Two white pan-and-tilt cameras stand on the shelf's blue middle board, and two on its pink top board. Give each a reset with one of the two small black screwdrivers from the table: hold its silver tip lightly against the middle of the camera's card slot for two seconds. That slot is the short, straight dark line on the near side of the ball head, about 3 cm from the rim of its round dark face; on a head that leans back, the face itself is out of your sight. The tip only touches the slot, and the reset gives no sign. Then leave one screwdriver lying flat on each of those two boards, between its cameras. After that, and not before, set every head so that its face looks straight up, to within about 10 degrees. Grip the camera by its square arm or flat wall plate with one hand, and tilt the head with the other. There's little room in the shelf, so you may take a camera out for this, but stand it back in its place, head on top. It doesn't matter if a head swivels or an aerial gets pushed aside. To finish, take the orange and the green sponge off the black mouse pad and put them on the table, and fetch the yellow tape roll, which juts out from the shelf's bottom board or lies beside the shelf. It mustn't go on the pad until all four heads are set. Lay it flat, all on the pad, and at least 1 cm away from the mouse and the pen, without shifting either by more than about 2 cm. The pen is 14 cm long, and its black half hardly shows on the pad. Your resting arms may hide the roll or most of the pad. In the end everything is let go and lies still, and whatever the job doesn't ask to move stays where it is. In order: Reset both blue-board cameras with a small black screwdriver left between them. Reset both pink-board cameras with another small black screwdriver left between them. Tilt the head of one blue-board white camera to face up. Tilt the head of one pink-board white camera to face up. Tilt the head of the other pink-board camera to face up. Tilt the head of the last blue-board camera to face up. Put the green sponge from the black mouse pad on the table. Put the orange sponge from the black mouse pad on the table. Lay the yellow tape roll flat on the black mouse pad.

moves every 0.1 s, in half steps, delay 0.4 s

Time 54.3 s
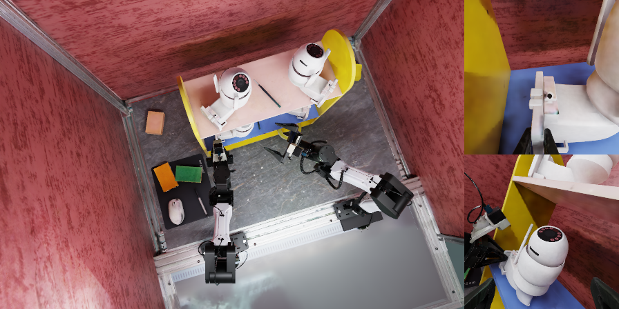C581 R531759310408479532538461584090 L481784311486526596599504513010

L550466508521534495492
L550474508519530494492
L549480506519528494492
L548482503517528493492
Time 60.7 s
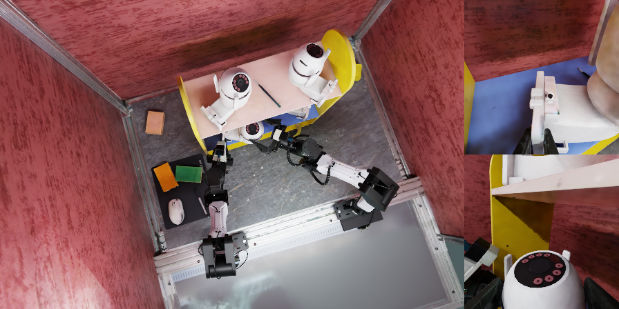C581 R517755315409479535538492592077 L488785312512519597599501487010

R501504498486494504500
R501504498490494502500
R502504496493494501500
R501504498493494501500
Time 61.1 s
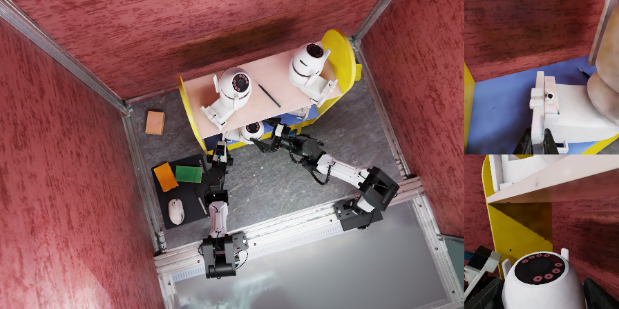C581 R517755315409479536536504593077 L488785312513519597599501487010

R500506496495494502500
R501500494496494500515
R505496491498494499515
R519488485502496501510
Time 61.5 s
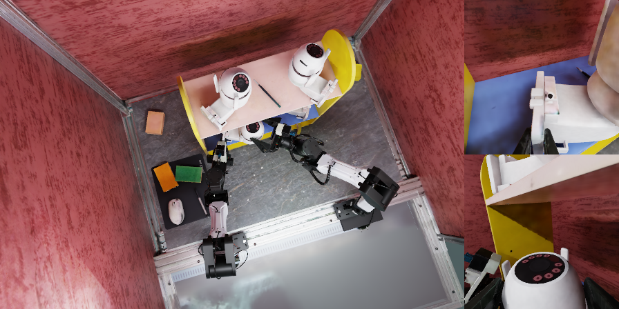C581 R517755315409479536535508593077 L488785312513519597599501487010

R537478486
R559482482505502503500 L500500500501502507492
R576484477507504504500 L502500501501502507492
R575484478509504505500 L502502501499502506492
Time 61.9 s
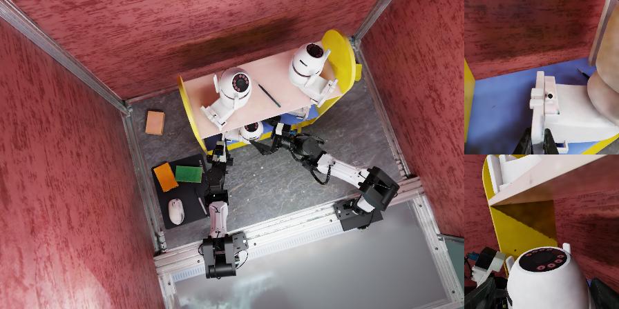C581 R517756314408480533532511594090 L487785312512519597599498488010

R565482480511504506500 L502500501499502506492
R551482484511504506500
R545484488511506506500
R534482491511506506500
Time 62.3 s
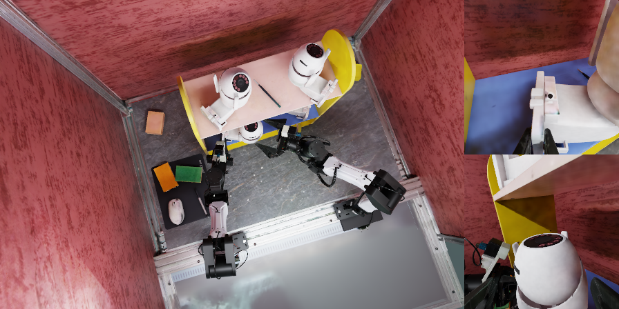C581 R524758312407483533531513594090 L487785312512519597599498488010

R525476495510506507500
R520470497511506508500
R519470499510506507500
R519472499511506506500
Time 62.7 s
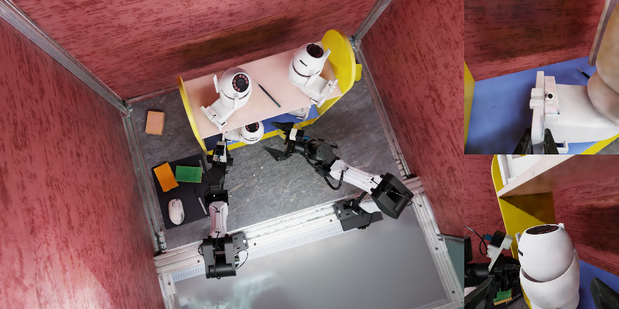C581 R530760310407484533531513594090 L488785312513519597599500487010

R517472498511506506500
R514476499511504506500
R509484500507504504500
R505498503
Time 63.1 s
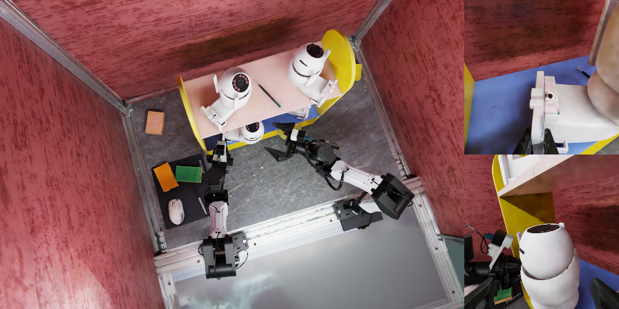C581 R530760309407484533531513594090 L488785312513520597599501487010

R503502504
hold
hold
hold
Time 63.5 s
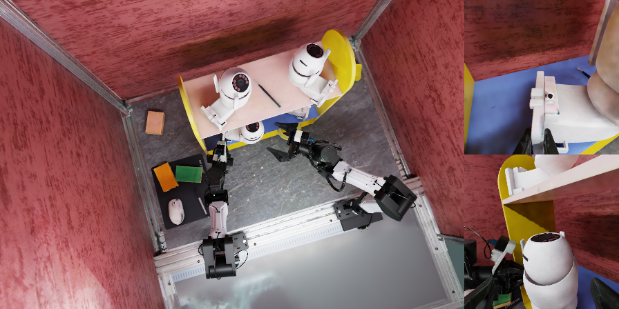C581 R532757309408480533531511594090 L488785312513520597599500487010

hold
hold
R493492492503504490500 L498492499498500499492
R489482483504508480500 L499484497496500500492
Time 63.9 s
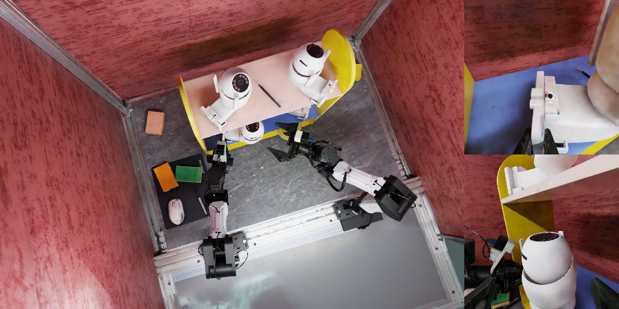C581 R532757309408480534532510594090 L488785312513520597599500487010

R484456471508506480500 L487472500498492499492
R479432462511504483500 L475460500503484499492
R478442468510502485500 L467456503508480502492
R478452468508502484500 L462456503510470503492
